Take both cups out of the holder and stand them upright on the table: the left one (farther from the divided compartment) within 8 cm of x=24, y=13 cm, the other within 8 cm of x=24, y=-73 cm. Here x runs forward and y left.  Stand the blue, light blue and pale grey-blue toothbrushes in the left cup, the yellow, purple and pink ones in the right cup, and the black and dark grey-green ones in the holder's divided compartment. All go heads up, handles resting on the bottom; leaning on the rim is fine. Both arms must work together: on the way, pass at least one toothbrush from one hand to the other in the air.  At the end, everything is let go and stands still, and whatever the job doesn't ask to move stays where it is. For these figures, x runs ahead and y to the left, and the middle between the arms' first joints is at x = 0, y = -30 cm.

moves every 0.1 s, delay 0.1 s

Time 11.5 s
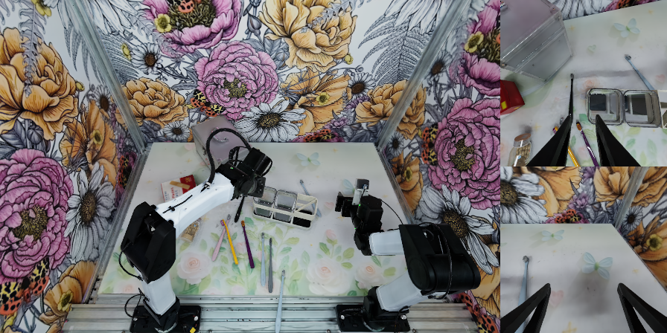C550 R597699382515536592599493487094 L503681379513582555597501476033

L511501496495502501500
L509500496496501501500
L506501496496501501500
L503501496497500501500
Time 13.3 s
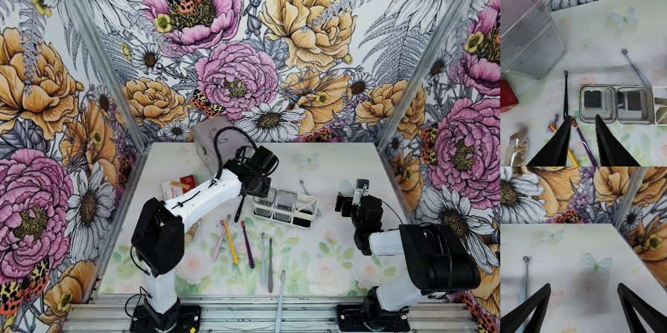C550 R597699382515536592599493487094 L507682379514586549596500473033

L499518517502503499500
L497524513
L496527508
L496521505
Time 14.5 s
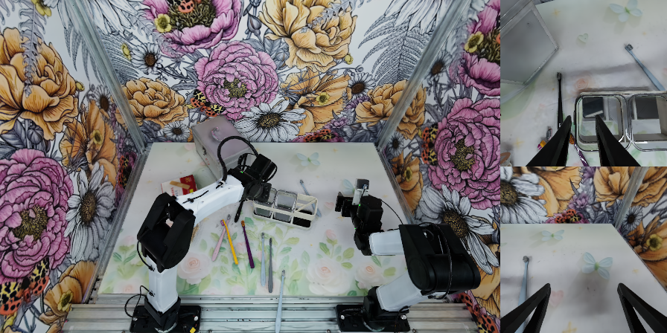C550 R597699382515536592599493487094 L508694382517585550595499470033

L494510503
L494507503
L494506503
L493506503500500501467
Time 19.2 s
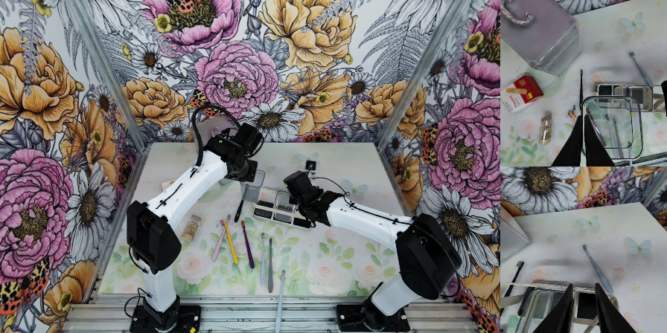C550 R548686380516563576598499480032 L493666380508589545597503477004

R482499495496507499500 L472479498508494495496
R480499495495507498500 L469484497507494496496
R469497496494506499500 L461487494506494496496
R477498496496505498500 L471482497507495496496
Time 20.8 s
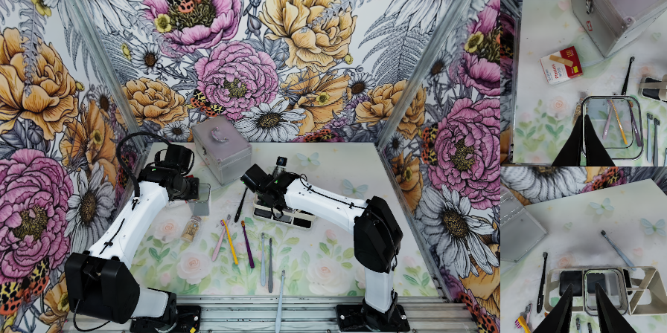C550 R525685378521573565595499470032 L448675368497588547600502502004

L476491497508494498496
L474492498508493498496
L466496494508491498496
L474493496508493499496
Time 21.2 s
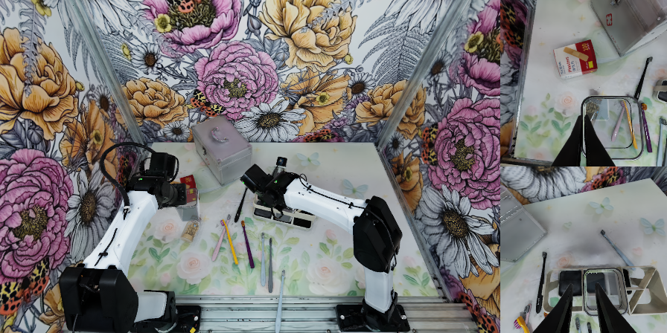C550 R525685378522573564595498470032 L435680364492588546599502513004

L475492497508494499496
L473493498508494499496
L465497495508492499496
L475494497508494500496
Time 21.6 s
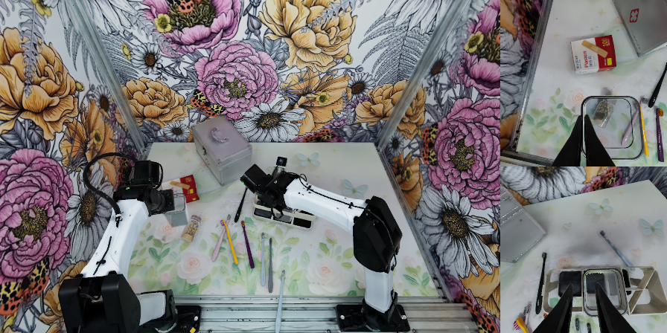C550 R526685378522573565595498470032 L427683360489588545598502521004

L476493498508495500496
L473493499509495500496
L464497496508493500496
L474494498508495501496
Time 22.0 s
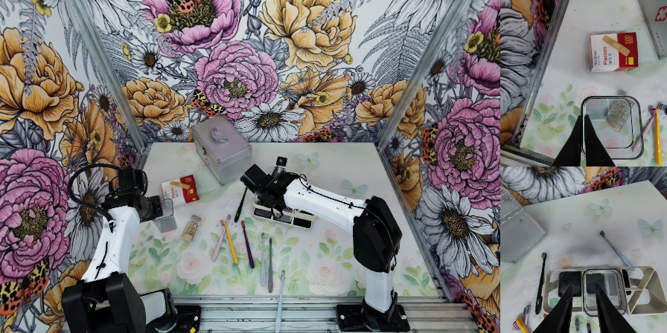C550 R526685378522573565595498470032 L416687356485588544595501531004

L475494500508497501496
L473495500509496501496
L464498496508494501496
L474495500508496502496
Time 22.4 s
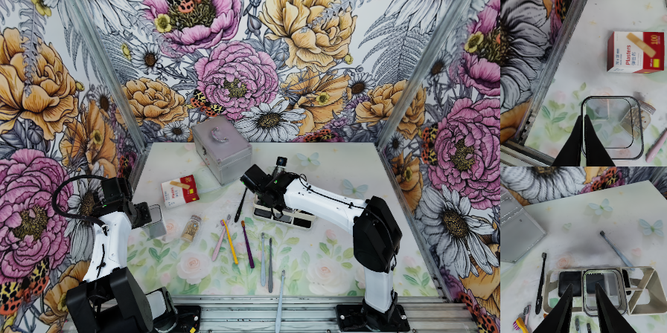C550 R526685378522573565595498470032 L406691352481588543592501539004

L479497503508498502496
L481500505507499502496
L480502503506498501496
L483499505506498502496
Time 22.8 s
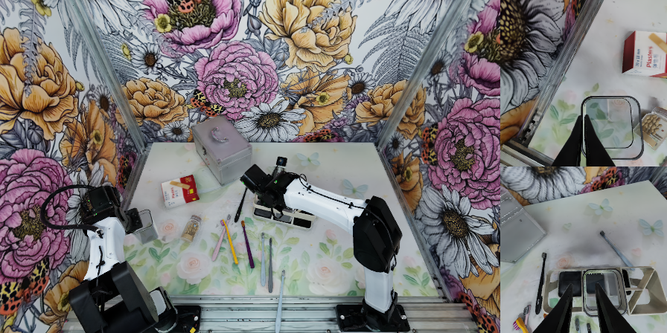C550 R526685378522573565595498470032 L399695349478588542590501544004

L489498509507500502496
L493498510507501502496
L494499510507501502496
L494498509506501502496
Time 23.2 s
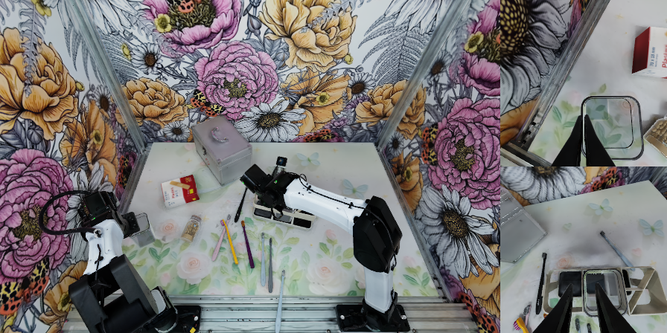C550 R526685378522573565595498470032 L396698348477588542589501546004

L495497508506500501496
L497499506504500501496
L498502505503500500496
L499505504
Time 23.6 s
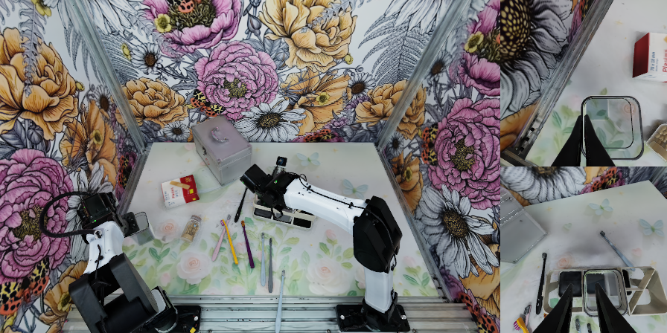C550 R525685378522573565595498470032 L395699350476586546589500546004

L500505502
L501504500
L502505499
L502505499
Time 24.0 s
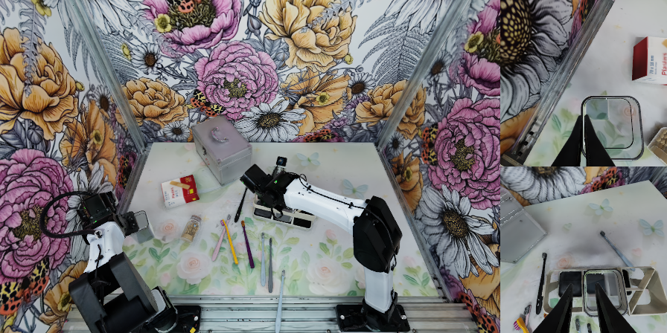C550 R525685378522573565595498470032 L394699351475584548589500546004

L502505499
L502505499
L502505498
L502505498
L502505499
R499503499499499500500 L502505498499500499528
R499506498 L502505498499500499528
R499513497 L502500499499500499520
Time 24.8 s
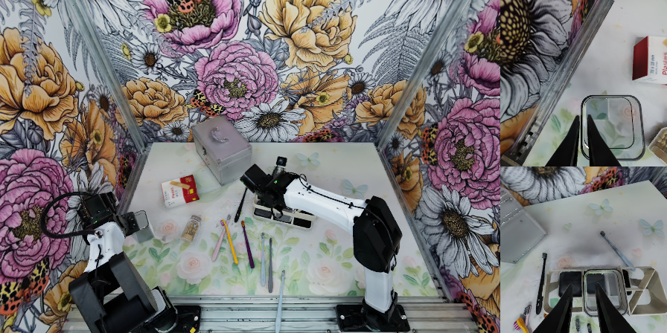C550 R525685378522573565595498470032 L395700350476585547589500546020

R499520496 L499487503
R500528495 L498476504
R501530496498499498500 L497466504
R501526498 L496457506503500502500
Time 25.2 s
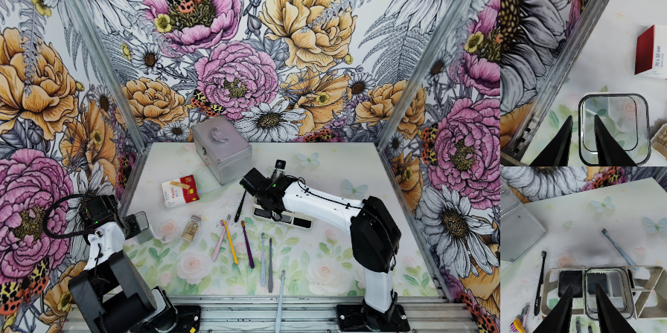C550 R525689378522573565596498471032 L396701349478587544589499546030

R501520499 L497456505504500502500
R501515499 L499459503503500502500
R502512498 L501469500
R503510497 L501473500
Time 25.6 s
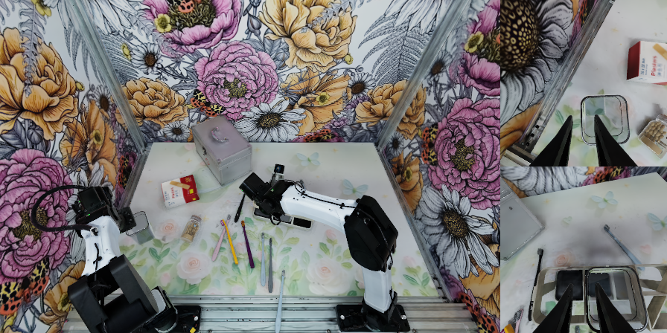C550 R524694378521573565596498471032 L395692350477586545589500546030

R503509497 L500474501
R503508497 L499473502503500502500
R504508497 L498472504504500502500
R504508496 L499473503504500502500
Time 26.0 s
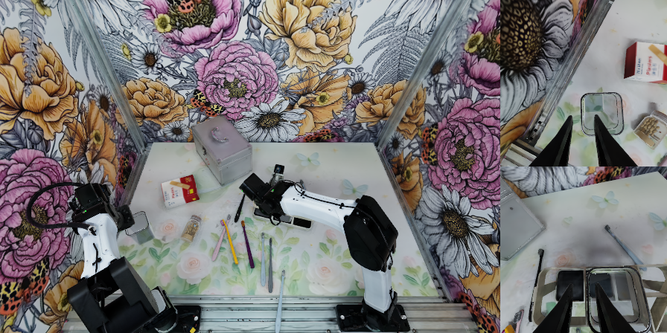C550 R524694378521572566596499471032 L395689350478587544589499546030

R503507497 L499473503504500503500
R502504498 L499474503504500503500
R501502499 L499477503504500503500
L498479504504500503500
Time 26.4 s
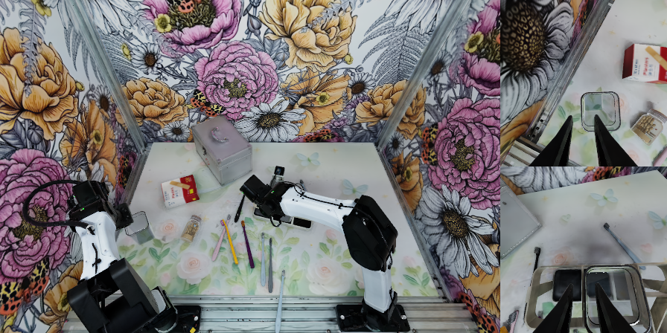C550 R525696377522573565596497471032 L395687349478587544589499546030

R500500500500500500468 L498480504505500503500
R500498500500500501468 L498480504505500503500
R500498500500500501489 L498480504505500503500
L498480504505500503500
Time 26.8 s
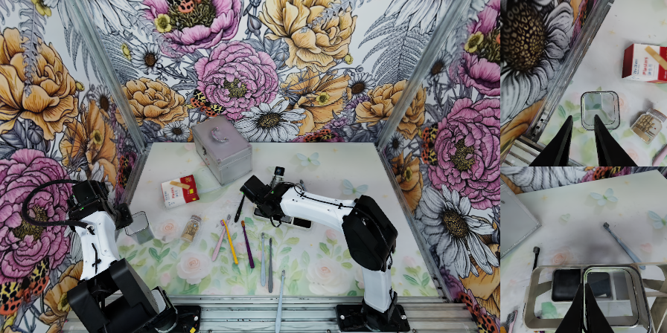C550 R525696377522573565596497471005 L395686349479587543589499546030

R500498500500500501495 L498483504504500503500
R500498500500500501495 L499490503
L500498501
hold
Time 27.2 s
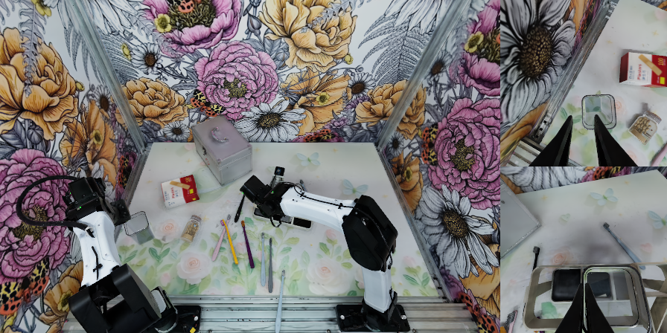C550 R525696377522573565596497471005 L394681350476585547589500546030

hold
hold
hold
hold
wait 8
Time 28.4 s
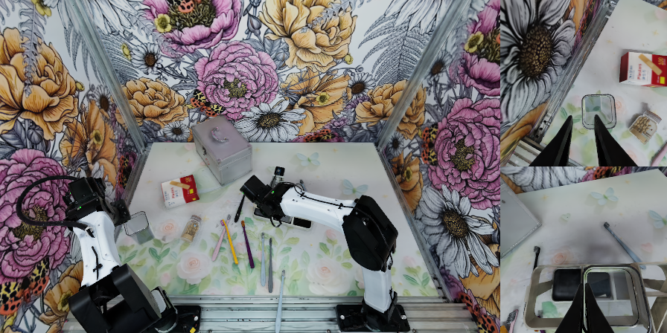C550 R525696377522573565596497471005 L395681350476585547589500546030

R500497500 L507502499499500499500
R500496500 L513504498498501499500
R500493500 L527508496496501498500
R501489500 L538511493494501497500
R501487501 L539512490493500496500
R501483501 L538513487491498496500
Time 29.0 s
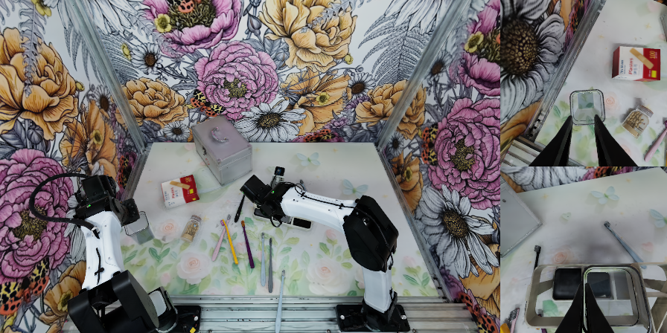C550 R525696377521574564596498471005 L403682351480587546591500542030

R500480502 L538515485490497496500
R500477503 L542517484490498496500
R501479503 L531515484492497497500
R501478503 L530514484492496498500
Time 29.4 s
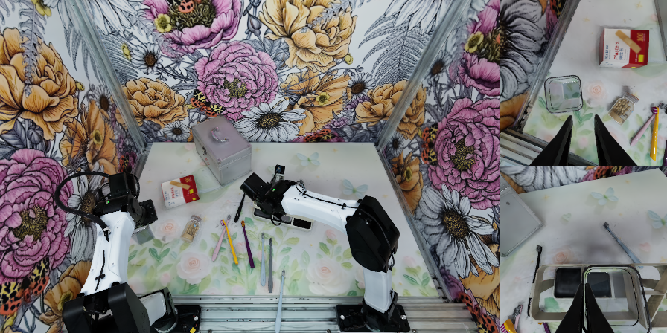C550 R525693376521574564596498472005 L417685350484590540592499538030

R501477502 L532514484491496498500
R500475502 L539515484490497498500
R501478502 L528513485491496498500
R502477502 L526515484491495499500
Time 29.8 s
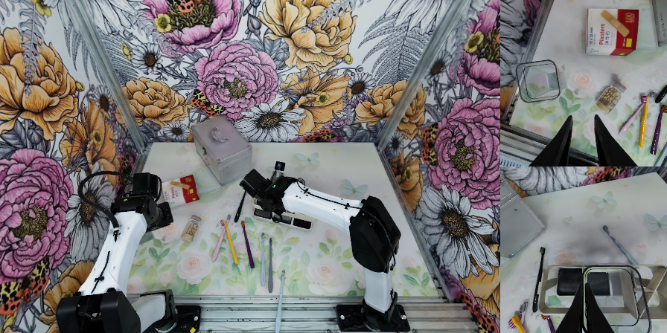C550 R524689377521574564596498472005 L429687348488593535593499536030

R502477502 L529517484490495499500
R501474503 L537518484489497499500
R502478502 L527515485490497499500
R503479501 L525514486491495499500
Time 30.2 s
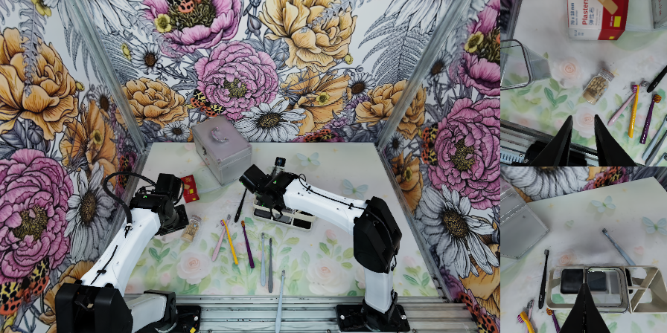C550 R524684377520574564596499472000 L441691346491596528594499534030

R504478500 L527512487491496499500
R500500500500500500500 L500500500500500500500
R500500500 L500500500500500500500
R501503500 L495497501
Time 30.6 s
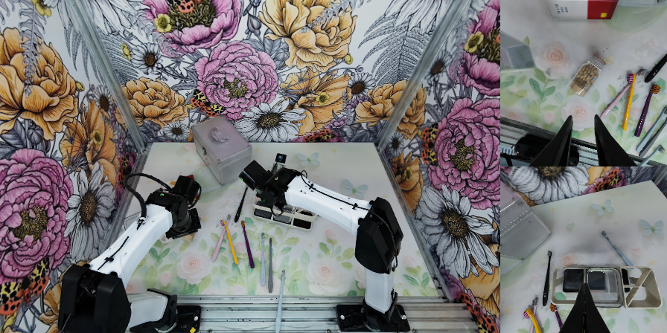C550 R524681377520574564596499472000 L447694344492597522594499535030

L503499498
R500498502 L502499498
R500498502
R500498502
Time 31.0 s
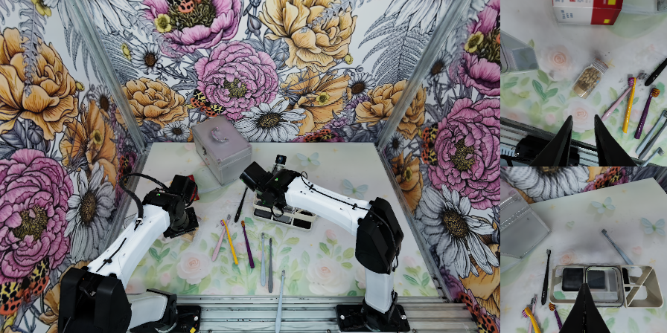C550 R524682376519575563596499472000 L446694345492597523594499535030

R500499502500500500532
R500499502498501500532
R500501502495500500520
R500504502492500501500
R503511502487501501500
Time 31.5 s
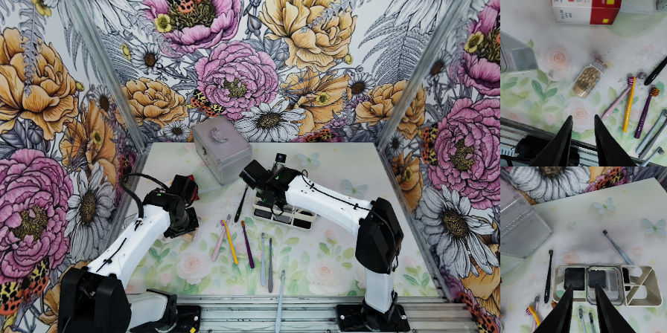C550 R523680377517575563596501472031 L447694345493597524594499535030

R504518501483501500500
R504520499486500498500
R503520496489500497500
R502517494492499497500
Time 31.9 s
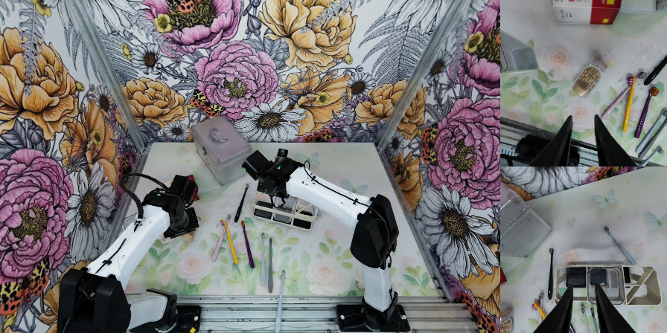C550 R524680378516581556596502471031 L447693344493597523594499535030

R501514497494500497500
R501513499496500497500
R501512500496500497500
R501511500497500498500
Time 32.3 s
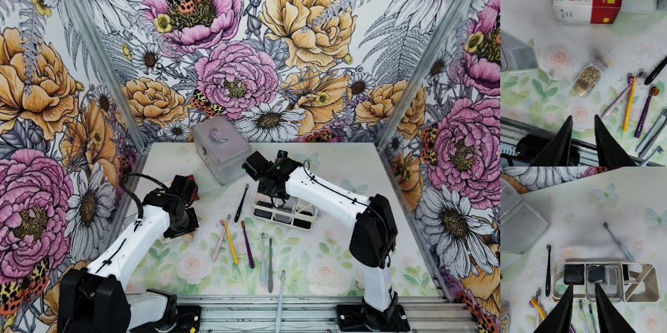C550 R524682377516583553596500471031 L447693344492597523594499535030

R501506500
hold
hold
hold
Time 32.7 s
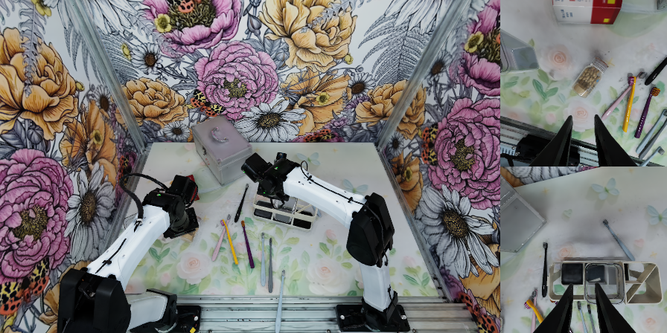C550 R524684377517584551596498471031 L447693344492597523594499535030

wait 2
R501503500
R501506500
R502515500500501500500
R502522499499502501500
R501519500
R500517501
R498516502
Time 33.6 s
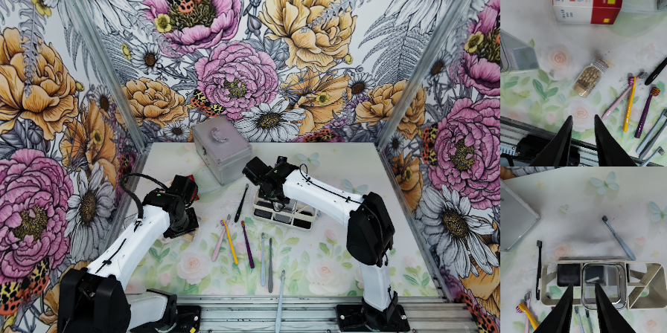C550 R525688377518585550596496471031 L447693344492597523594499535030

R499517500
R499515500
R499514501
R499514501
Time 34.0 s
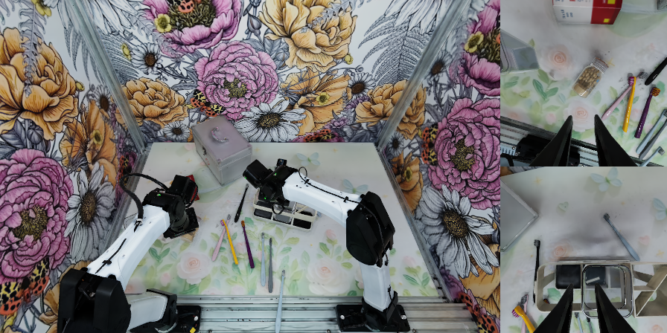C550 R525692377518585550596496471031 L447693344492597523594499535030

R499514501
R499513500
R499511500
R499509500
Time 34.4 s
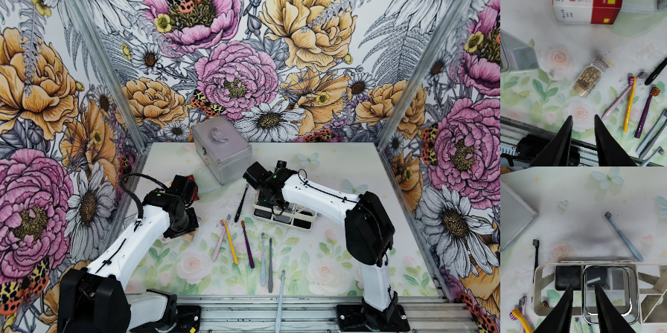C550 R525694377518585550596497471031 L447693344492597523594499535030

R500508499
R500508499
R501507499500501500469
R500505499500501500469
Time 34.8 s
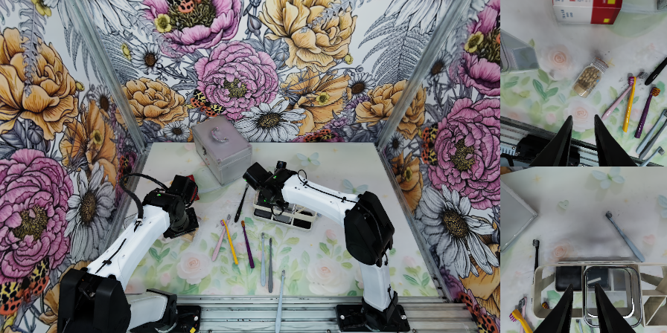C550 R525695377517585550596498471021 L447693344492597523594499535030

R500503500500501500488
R500502499
R500502499
R500502499
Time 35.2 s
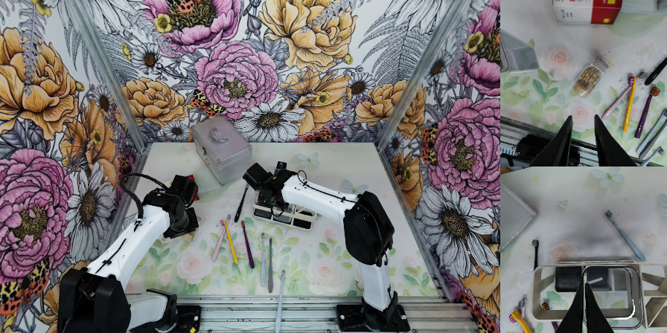C550 R525695377517585550595498470005 L447693344492597523594499535030

R500502499
R500502499
R500502499
R501502499
R501502500
R501502500
R501502500
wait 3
R500500499 L505502499499500500500
R500499499 L511503498498500499500
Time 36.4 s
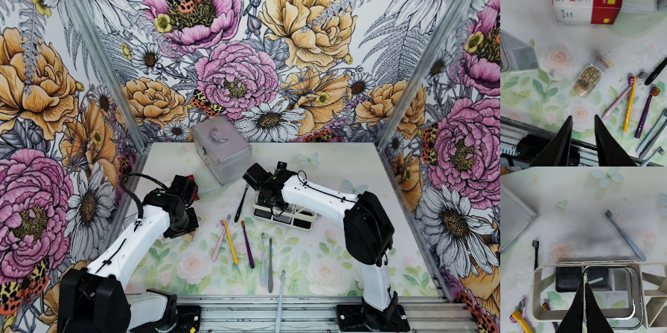C550 R525695377517585550595499469005 L447693344492597523594499535030

R500495499 L524507496495500499500
R500491500 L534510493493500498500
R500491500 L528509495493499498500
R500486500 L529507495494497498500
